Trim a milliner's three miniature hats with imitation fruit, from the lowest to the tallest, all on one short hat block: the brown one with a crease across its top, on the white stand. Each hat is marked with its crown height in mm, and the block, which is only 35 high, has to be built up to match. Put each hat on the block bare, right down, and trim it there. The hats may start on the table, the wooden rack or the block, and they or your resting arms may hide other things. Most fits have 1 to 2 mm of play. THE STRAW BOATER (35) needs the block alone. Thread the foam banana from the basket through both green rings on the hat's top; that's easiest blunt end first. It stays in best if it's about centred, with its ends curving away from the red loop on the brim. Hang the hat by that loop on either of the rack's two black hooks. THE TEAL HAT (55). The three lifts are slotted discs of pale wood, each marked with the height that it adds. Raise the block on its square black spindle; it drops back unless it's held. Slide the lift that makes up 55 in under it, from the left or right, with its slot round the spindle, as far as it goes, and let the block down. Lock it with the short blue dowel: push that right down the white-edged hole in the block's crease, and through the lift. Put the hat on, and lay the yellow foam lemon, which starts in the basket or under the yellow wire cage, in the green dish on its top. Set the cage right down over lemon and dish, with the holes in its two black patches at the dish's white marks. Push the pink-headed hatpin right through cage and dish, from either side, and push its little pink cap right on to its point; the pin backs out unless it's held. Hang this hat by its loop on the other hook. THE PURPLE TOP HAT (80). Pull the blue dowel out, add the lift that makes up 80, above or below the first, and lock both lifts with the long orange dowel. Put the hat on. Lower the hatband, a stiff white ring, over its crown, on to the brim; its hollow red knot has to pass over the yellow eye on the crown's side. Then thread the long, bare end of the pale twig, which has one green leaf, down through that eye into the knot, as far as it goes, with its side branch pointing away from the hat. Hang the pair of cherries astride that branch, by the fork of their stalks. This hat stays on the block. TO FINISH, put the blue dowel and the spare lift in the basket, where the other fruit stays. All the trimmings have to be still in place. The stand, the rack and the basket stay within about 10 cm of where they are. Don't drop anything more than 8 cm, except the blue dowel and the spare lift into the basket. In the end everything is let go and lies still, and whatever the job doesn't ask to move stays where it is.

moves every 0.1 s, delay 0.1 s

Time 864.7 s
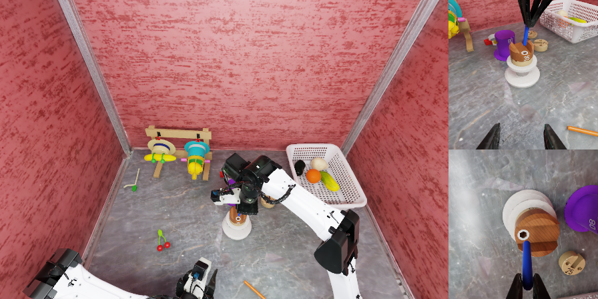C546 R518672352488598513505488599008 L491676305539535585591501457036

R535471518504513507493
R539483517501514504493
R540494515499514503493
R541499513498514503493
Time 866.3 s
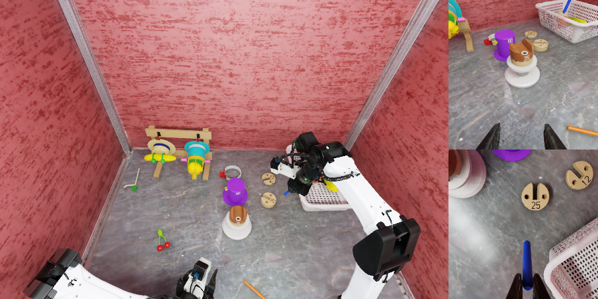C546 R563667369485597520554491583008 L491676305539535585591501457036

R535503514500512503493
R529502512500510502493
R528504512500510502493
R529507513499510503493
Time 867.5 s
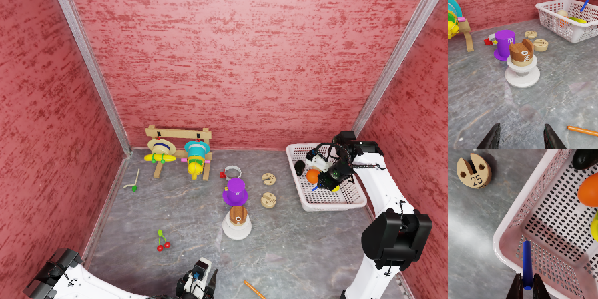C546 R594672377487597522580497560008 L491676305539535585591501457036

R526532517499509503493
R526542515498509502493
R522546516499508502493
R510546515500504502493
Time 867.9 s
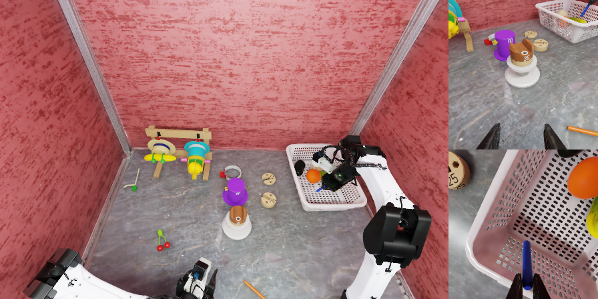C546 R601681380487597522584499554008 L491676305539535585591501457036

R504541515
R501534514
R501527513
R500523511
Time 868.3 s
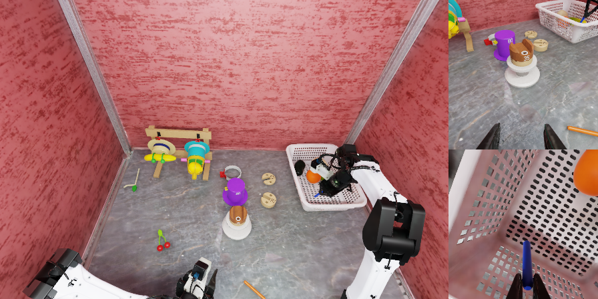C546 R602692382487597521585500552008 L491676305539535585591501457036

R500522510
R499521508
R499520506
R499519505
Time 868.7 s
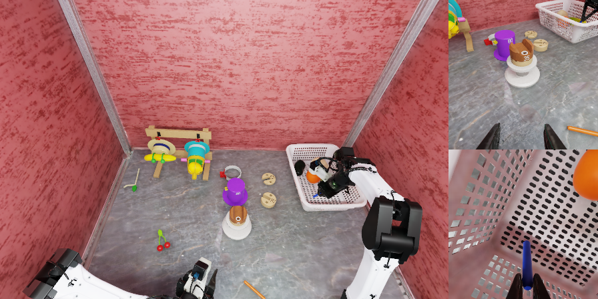C546 R603696383487596523585499552008 L491676305539535585591501457036

R500519504
R500519504
R499518504
R499515503
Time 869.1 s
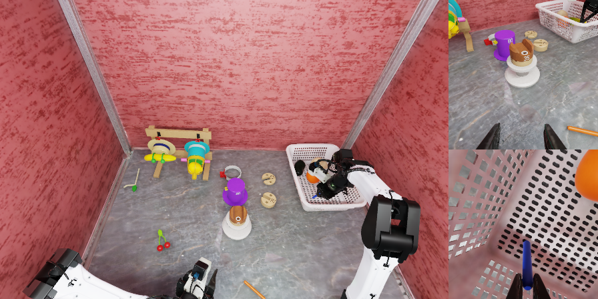C546 R603699384487596524585499552008 L491676305539535585591501457036

R499512503
R500511502
R499510501
R499510501
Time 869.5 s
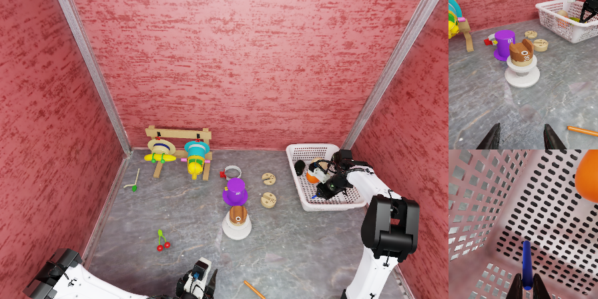C546 R603699384487596524586498552008 L491676305539535585591501457036

R499510501
R500509501
R500506501
hold
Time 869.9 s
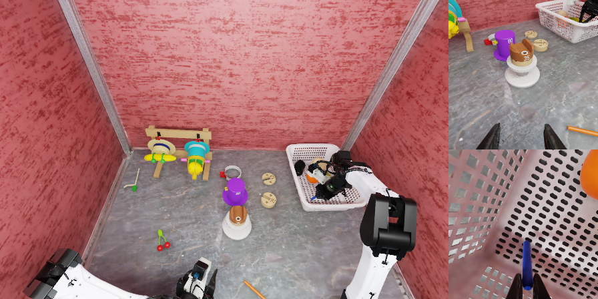C546 R603702384487597522586500551008 L491676305539535585591501457036

hold
hold
R500499500500500500522
R500499500500500499522
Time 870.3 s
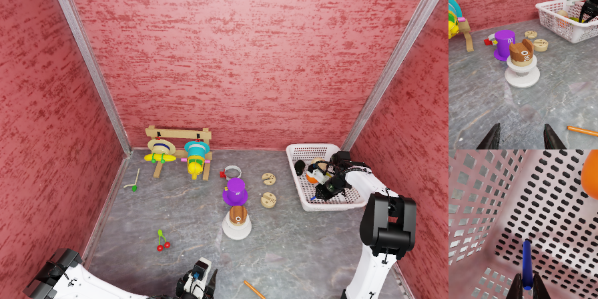C546 R603702385486597522586500551010 L491676305539535585591501457036

R500499500500500499518
hold
hold
hold
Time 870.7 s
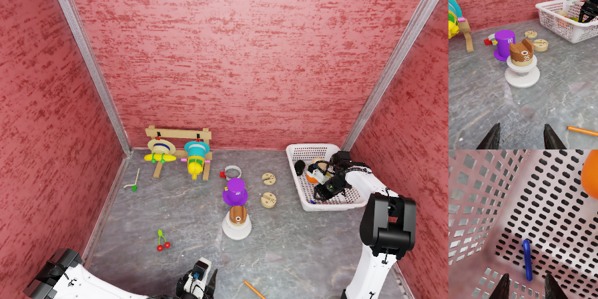C546 R603702385486597522586500551029 L491676305539535585591501457036

hold
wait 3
R501485498
R502471497
R503456496
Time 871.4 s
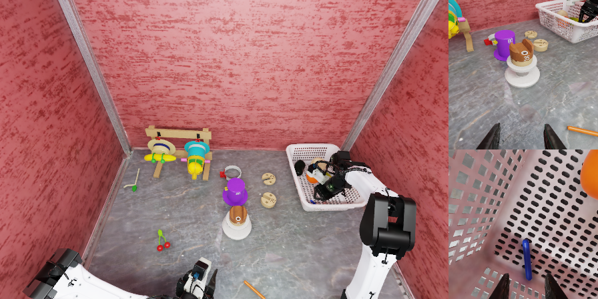C546 R603702385487597522586500551029 L491676305539535585591501457036

R504446494
R498450491503500501500
R492456490504500503500
R478466492508500506540
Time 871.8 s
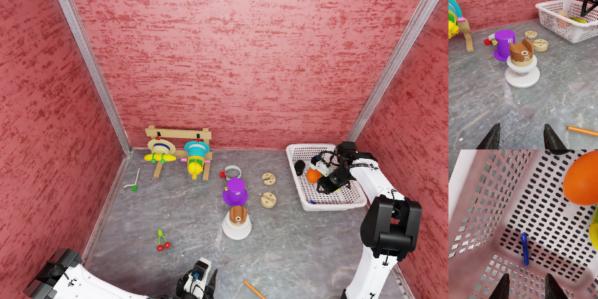C546 R603690385487596524586499551029 L491676305539535585591501457036

R466470498512499509540
R455472501516499511533
R452472505518499513513
R456473509518500513507
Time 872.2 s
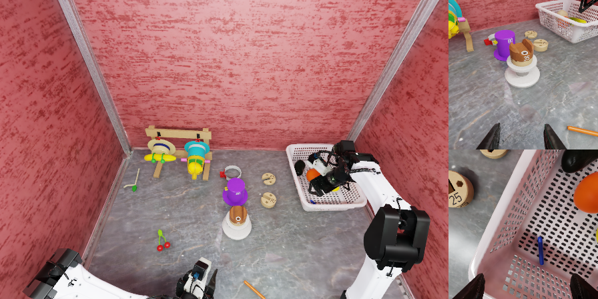C546 R593683382482593531586500552076 L491676305539535585591501457036

R458472512520500513500
R457471513520500513500
R458471512520500513500
R457468514521500513500
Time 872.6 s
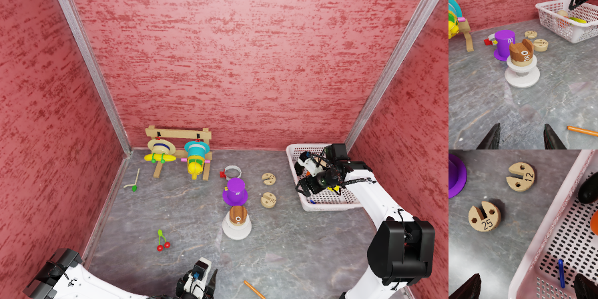C546 R578678383471585545585501553080 L491676305539535585591501457036

R457467514522501513500
R459467513521501513500
R459466513522500514500
R459464514523501514500
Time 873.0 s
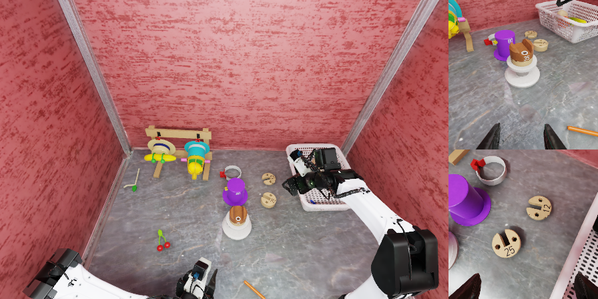C546 R567674385464575555585501553080 L491676305539535585591501457036

R462466513522501513500
R461474513524501514500
R462483514526502514500
R472487513522502512500
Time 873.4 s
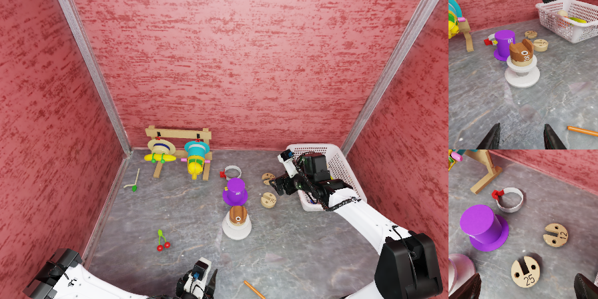C546 R552673385455560566584502555080 L491676305539535585591501457036

R485494514519503510500
R497501516517503508500
R503519512514503506500
R503516510510502505500
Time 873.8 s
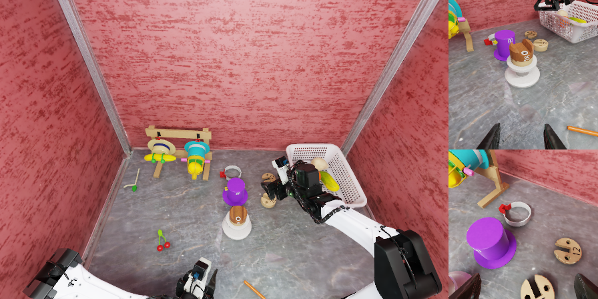C546 R548677386452550572584502555080 L491676305539535585591501457036

R506515510510502504500
R509512510511501504500
R511521508509501503500
R511518507507501502500
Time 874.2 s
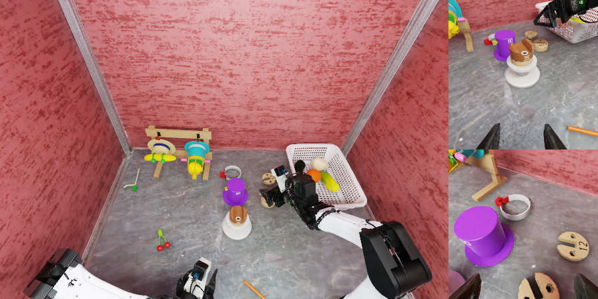C546 R549688386452548573584502554080 L491676305539535585591501457036

R508513507508500502500
R505506507509499502500
R505508507508499502500
R506509505507500502500
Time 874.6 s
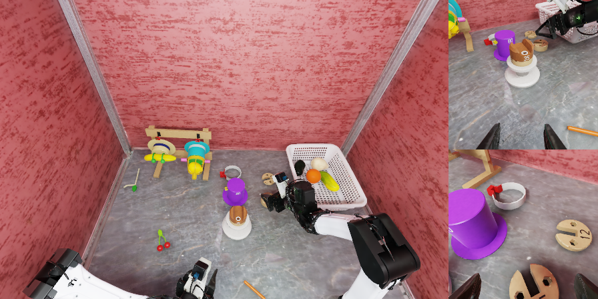C546 R551697386452548574585502553080 L491676305539535585591501457036

R505505505507499501500
R504502505507499501500
R504500506507499501500
R504501504506500501500
